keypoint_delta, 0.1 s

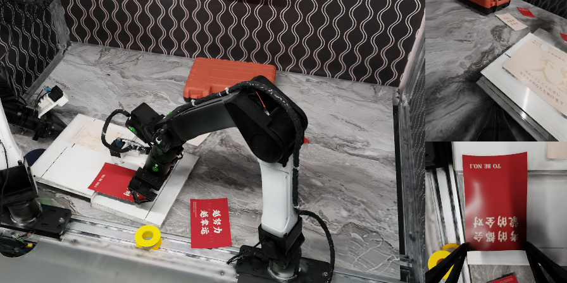R -161 875 749, -37 92 11, 34 2 94, 91. L -412 913 985, 81 57 15, 30 -19 -93, 0. Camera 938, 0 70 72, 100 0 0

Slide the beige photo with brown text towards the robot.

R488496507497499508495498499 L500500500
